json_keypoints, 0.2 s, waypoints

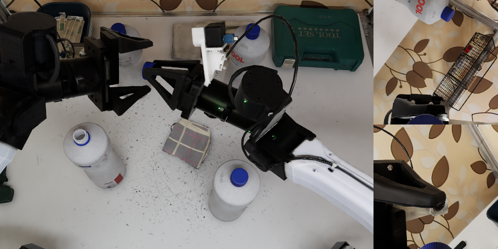R 315 55 359, 43 90 8, 75 -31 -59, 30. L 318 75 365, 42 -82 -40, 59 -9 80, 76. Camera -1 -2 854, 40 1 -92, 0 -100 -1
{"right": {"points": [263.0, -52.9, 349.3, 296.2, 62.6, 373.2, 333.4, 47.3, 344.0]}, "left": {"points": [267.6, 172.7, 413.2, 345.7, 70.2, 403.7, 289.6, 79.3, 326.8]}}

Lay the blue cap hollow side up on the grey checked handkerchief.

{"right": {"points": [251.3, -85.3, 356.4, 291.0, 28.8, 366.0, 315.9, 16.7, 346.3]}, "left": {"points": [268.6, 172.6, 410.8, 346.8, 70.2, 400.9, 290.4, 79.5, 323.9]}}
